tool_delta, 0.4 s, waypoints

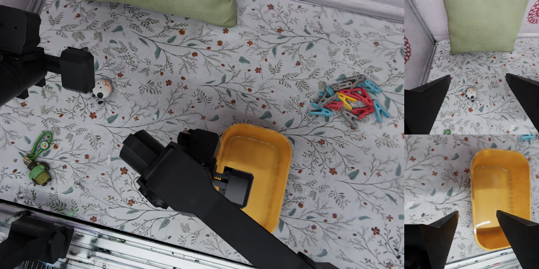R 18 636 73, 27 94 21, 93 -20 -30, 59. L -240 487 272, 19 67 72, 97 -1 -24, 85. Camera 760, 1 97 24, 100 -1 0

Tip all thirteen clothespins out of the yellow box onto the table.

done
